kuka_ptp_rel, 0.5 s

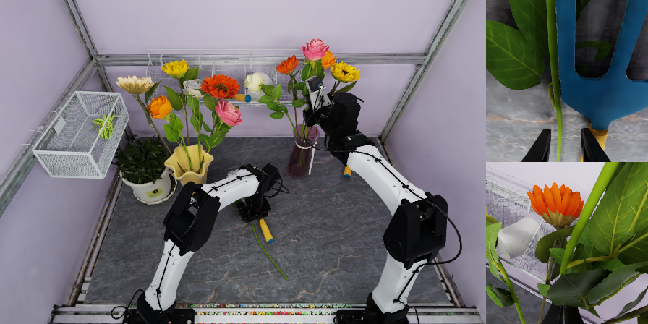R joints 16 106 97 4 -1 -19, 564 -138 364, 95 29 -9, 31 -90 31, 4. L joints -41 126 98 -62 0 -61, 320 31 23, -1 -1 -100, 35 -94 0, 27. Camera -139 64 889, 64 0 -77, 0 -100 0

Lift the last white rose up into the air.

R: PTP_REL {A1 0.02, A2 0.16, A3 -0.13, A4 0.03, A5 0.08, A6 0.23}
R: GRIP(0.0)
L: PTP_REL {A1 0.04, A2 0.15, A3 -0.30, A4 0.45, A5 0.00, A6 0.04}
L: GRIP(26.4)
